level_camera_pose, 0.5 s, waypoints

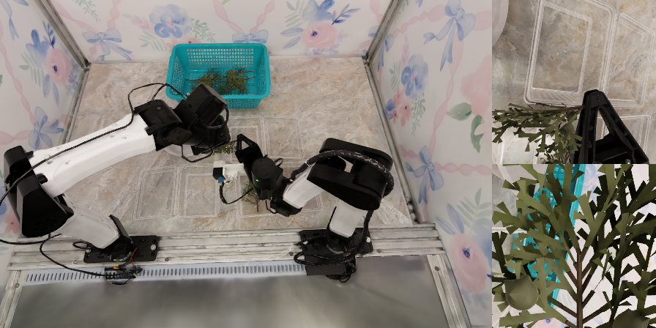R -11 702 447, -37 8 93, -23 -97 0, 7. L -61 642 410, 36 83 42, 86 -47 19, 25. Camera 838, 0 89 46, 100 0 0
R497675362463508593477403500007 L485661353536583542586453519025

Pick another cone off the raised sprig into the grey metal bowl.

R497675362463508593477403500000 L487667352535582545582450527024
